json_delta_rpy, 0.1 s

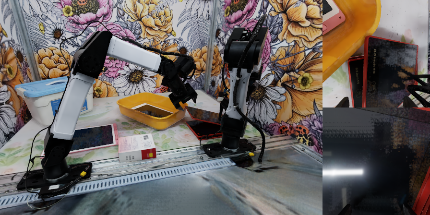R 142 -372 51, 19 35 -92, 8 -94 -34, 58. L 191 -203 118, 32 -54 -78, -6 -83 55, 59. Camera -489 86 411, 90 -22 -39, -23 -97 0

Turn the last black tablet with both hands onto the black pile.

{"right": {"position": {"x": -0.1, "y": -0.6, "z": 0.0}}, "left": {"position": {"x": 0.6, "y": -0.1, "z": -0.5}}}
